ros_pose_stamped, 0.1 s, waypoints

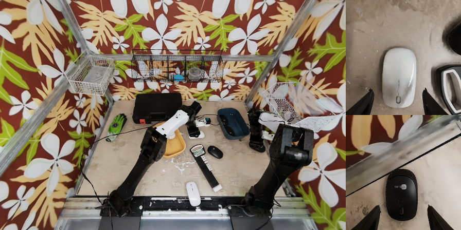R 324 -469 62, -18 -45 -87, -88 47 -6, 67. L 406 -90 55, 2 -39 -92, -99 -12 3, 65. Camera -46 63 795, 63 0 -78, 0 -100 0
right_pose: {position: {x: 0.3237, y: -0.4689, z: 0.0625}, orientation: {x: 0.494, y: -0.832, z: 0.154, w: 0.201}}
right_gripper: {position: 0.0671}
left_pose: {position: {x: 0.4060, y: -0.0897, z: 0.0554}, orientation: {x: 0.736, y: -0.647, z: 0.138, w: 0.142}}
left_gripper: {position: 0.0654}

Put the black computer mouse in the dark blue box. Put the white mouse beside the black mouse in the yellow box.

right_pose: {position: {x: 0.3208, y: -0.4760, z: 0.0717}, orientation: {x: 0.482, y: -0.833, z: 0.171, w: 0.209}}
right_gripper: {position: 0.0661}
left_pose: {position: {x: 0.4082, y: -0.0971, z: 0.0669}, orientation: {x: 0.727, y: -0.652, z: 0.157, w: 0.146}}
left_gripper: {position: 0.0660}
